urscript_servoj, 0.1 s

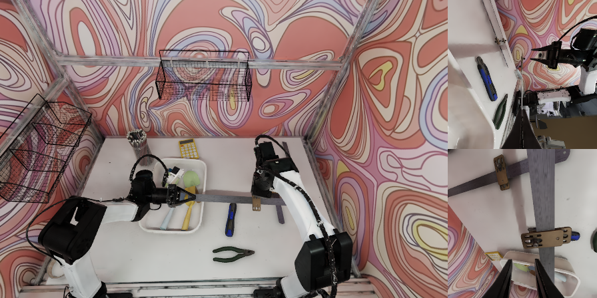R joints 12 90 82 -64 -1 113, 340 -232 187, 30 7 -95, -94 21 -28, 32. L joints -21 109 47 45 69 -61, 321 13 156, -1 -100 -10, -23 -9 97, 2. Camera -77 -74 910, 64 -4 -76, -3 -100 3
servoj([0.2052, 1.5731, 1.4322, -1.1109, -0.0098, 1.9808]) # right
rq_move(166) # right
servoj([-0.3596, 1.8993, 0.8237, 0.7852, 1.2056, -1.0653]) # left
rq_move(251) # left

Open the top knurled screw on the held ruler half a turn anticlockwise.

servoj([0.1930, 1.5923, 1.4551, -1.2009, -0.0385, 2.0497]) # right
rq_move(167) # right
servoj([-0.3596, 1.8993, 0.8236, 0.7852, 1.2067, -1.0653]) # left
rq_move(255) # left
